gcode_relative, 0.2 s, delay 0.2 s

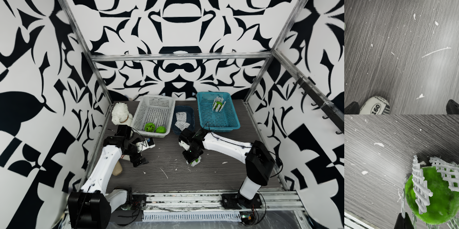R 203 -39 84, -4 13 -99, 55 -82 -13, 2. L 209 215 143, 16 -47 -87, -94 -33 0, 90. Camera -127 63 907, 63 0 -78, -1 -100 0

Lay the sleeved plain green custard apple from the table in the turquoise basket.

T1 G91 G1 X5.7 Y-4.4 Z25.6 A-0.4 B0.0 C-0.1 S0.0
T2 G91 G1 X0.0 Y0.0 Z0.0 A0.0 B0.0 C0.0 S91.8
